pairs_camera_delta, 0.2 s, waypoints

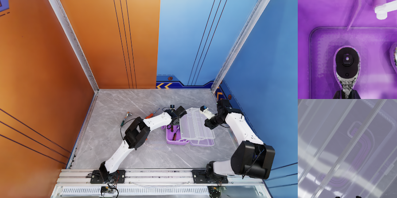R 399 175 836, -10 42 90, 86 -41 29, 16. L 181 175 958, 15 24 96, 99 1 -16, 12. Camera 880, 0 -65 -76

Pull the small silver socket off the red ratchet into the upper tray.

R: position x=-4 y=+20 z=-2 rotation rx=-4.2 ry=-0.5 rz=+0.5 grip=+9 | L: position x=+3 y=+6 z=+11 rotation rx=-0.4 ry=+1.5 rz=-0.6 grip=+14
